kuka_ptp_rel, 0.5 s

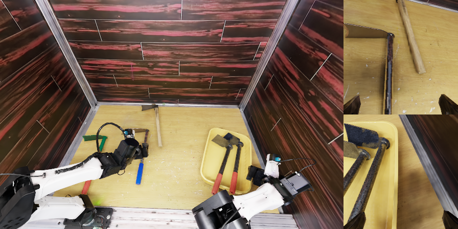R joints -68 51 31 -36 -37 -37, 178 -470 137, 72 -19 -67, -30 -95 -6, 89. L joints -45 72 37 -5 -26 -39, 295 116 136, 79 -17 -60, -2 -97 25, 88. Camera -116 -69 826, 68 2 -73, 3 -100 0

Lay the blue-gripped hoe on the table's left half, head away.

R: GRIP(89.4)
L: PTP_REL {A1 -0.09, A2 0.09, A3 0.23, A4 -0.34, A5 -0.32, A6 -0.09}
L: GRIP(89.4)
